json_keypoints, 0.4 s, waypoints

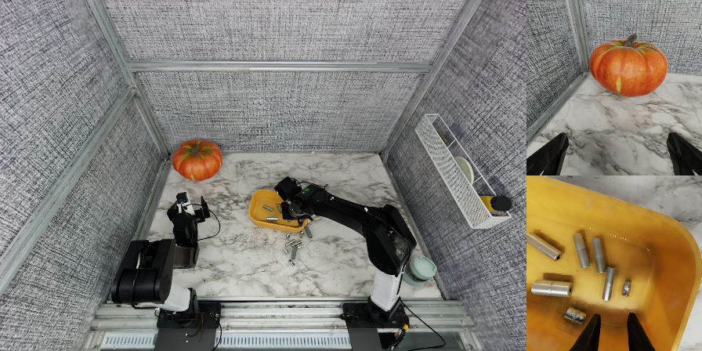R 343 -56 77, 37 0 -93, 8 -100 3, 25. L 366 350 124, 96 23 -18, 23 -97 0, 92. Camera -109 66 872, 63 0 -78, 0 -100 0
{"right": {"points": [298.7, -56.1, 188.5, 341.2, -33.8, 76.2, 344.9, -78.6, 77.8]}, "left": {"points": [251.2, 322.2, 145.4, 379.0, 295.7, 123.7, 352.9, 404.2, 124.1]}}

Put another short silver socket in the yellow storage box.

{"right": {"points": [225.6, -42.4, 226.4, 262.1, -15.6, 113.1, 276.0, -58.1, 116.4]}, "left": {"points": [251.3, 322.2, 145.5, 379.1, 295.7, 123.9, 353.0, 404.2, 124.3]}}
